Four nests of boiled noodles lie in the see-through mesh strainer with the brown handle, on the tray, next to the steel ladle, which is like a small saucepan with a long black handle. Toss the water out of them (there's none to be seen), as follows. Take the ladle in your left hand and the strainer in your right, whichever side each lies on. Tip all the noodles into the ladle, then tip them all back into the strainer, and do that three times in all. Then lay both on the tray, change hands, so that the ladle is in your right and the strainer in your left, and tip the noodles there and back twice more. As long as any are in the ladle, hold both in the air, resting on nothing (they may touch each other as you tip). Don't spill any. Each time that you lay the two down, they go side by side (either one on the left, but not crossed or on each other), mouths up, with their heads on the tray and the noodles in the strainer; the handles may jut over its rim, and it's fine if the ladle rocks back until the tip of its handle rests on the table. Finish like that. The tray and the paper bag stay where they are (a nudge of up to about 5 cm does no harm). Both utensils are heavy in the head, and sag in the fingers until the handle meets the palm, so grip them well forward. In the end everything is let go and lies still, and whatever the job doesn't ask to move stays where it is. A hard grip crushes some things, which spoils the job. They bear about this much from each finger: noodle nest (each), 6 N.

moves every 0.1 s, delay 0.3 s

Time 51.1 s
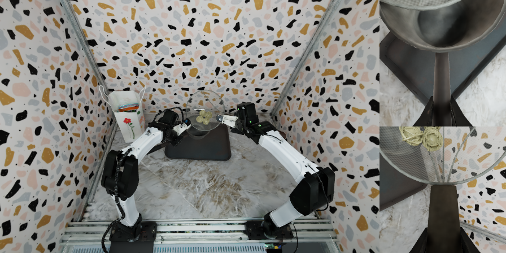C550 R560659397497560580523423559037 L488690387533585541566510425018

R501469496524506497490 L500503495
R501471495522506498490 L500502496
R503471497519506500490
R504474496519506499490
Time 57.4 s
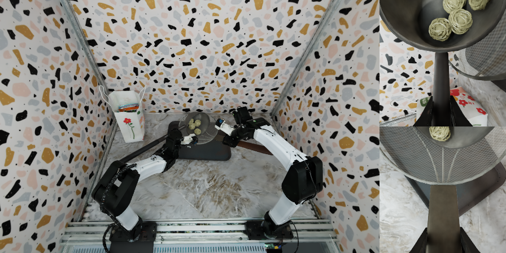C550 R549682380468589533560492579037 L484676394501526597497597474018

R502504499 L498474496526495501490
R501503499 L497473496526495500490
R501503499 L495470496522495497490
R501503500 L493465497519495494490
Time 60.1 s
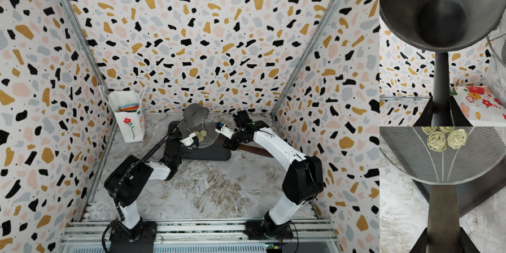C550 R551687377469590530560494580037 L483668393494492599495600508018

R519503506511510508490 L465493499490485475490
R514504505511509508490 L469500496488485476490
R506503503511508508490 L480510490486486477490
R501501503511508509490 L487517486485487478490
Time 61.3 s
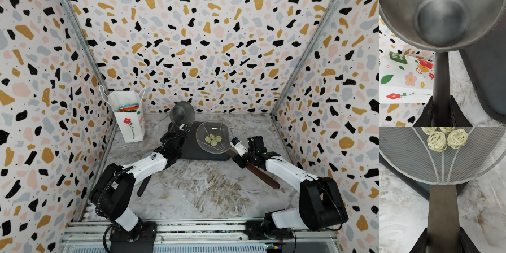C550 R566705367471582550582494557037 L474679388475542587565574482018

R487493511514513507490 L505537476482486484490
R487492512515513508490 L505532477482486484490
R487491513515514508490 L505529478483487484490
R487490515515514508490 L504528478483487485490
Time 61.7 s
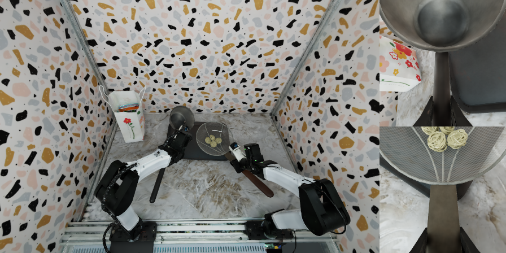C550 R564709365472579555586495551037 L478687385477556580581556484018

R486490516516514508490 L503527478482488486490
R486492516515515508490 L503526478481488487490
R487496515514515508490 L503525479481489487490
R488497515513515507490 L502524480482490488490
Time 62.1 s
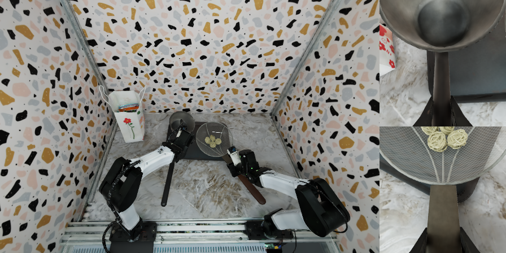C550 R560713362474574562591496542037 L484695381486572568595529489018

R491497516513514507490 L499524482483492491490
R492495518514514506490 L495525484485493495490
R496498517512512505490 L490526487488495500490
R499501515511510504490 L487527488490497504490
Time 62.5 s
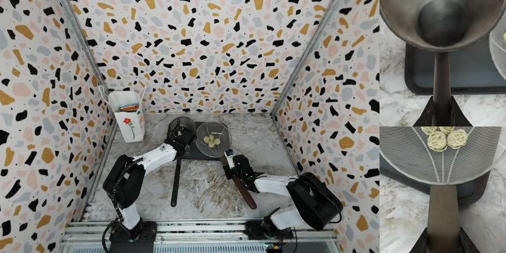C550 R555716361476570567593498536037 L490699378497581559600508495018

R502499513509508503490 L485523490492500506490
R503500510507507502490 L484522491494501508490
R503501508506506501490 L483521491495501509490
R503504508506505501490 L482523490495501510490
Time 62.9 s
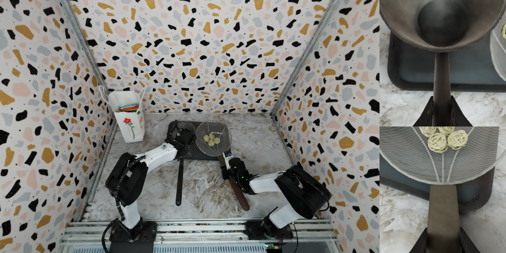C550 R553720364478565573596500529037 L493704376504586551600494502018

R503505507505505500490 L481525488495502511490
R504506505504505500490 L480526487494502511490
R504508503503504499490 L481526487494502511490
R505508502502504499490 L481523489494502511490
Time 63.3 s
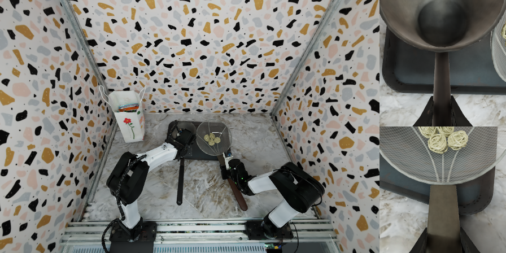C550 R552721365478563575596501528037 L493705377505586551600492503018

R505507502502504498490 L481521489495502511490
R506506500501504498490 L481519488495502511490
R506506500500504498490 L481518488495502511490
R506506500500504497490 L481517488494502511490
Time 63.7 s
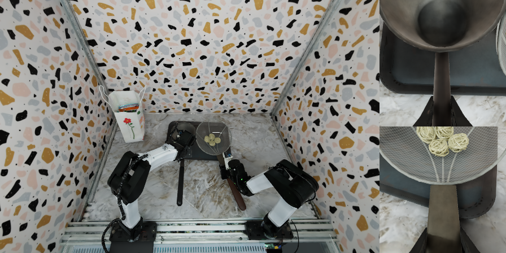C550 R552722366477560577596502527037 L493708377505586551600492504018

R506506500500504497490 L480517488494502511490
R506505499500504498490 L481516488495502511490
R506505499500503498490 L483513490495502510490
R506504499499503498490 L488508493497501508490
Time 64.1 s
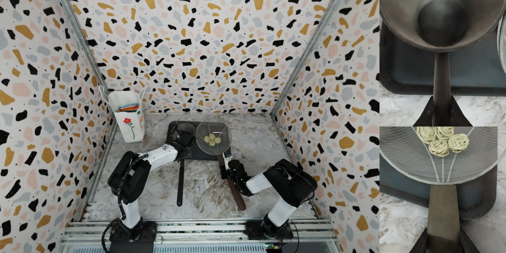C550 R552722366478560577596501527037 L493709377505586551600492503018

R505504498499502498490 L491505494497500505490
R504504498 L493505495497500504490
R503504498 L495504495497500502490
R502504498 L497504495
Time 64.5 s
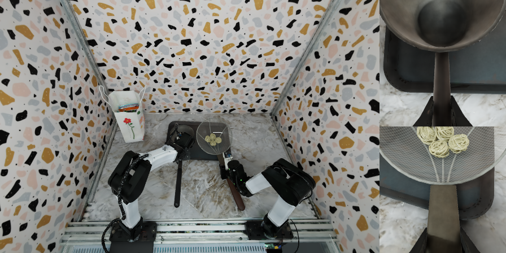C550 R552722367480559578597500525037 L490711375500587549600499501018

R502504497 L497504496
R501504497 L498504496
R501504498 L498504496
R502504498 L498504496
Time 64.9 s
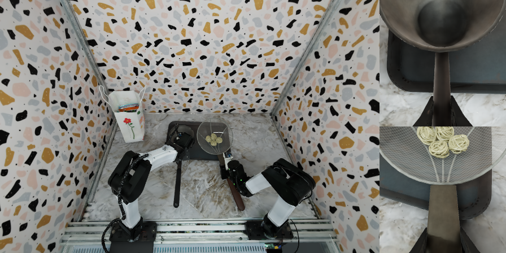C550 R553722367481559579597500524037 L489711375499587549600501501018

R502504498 L498504496
R501504498 L498503496
R500503497 L498503496
R501503497 L498503496
R501503498 L498503496
R501503498 L498503496
R501503498 L499503497
R501503498 L499503497
R501503498 L499503497
R501503498 L500503497
R501503498 L500503497
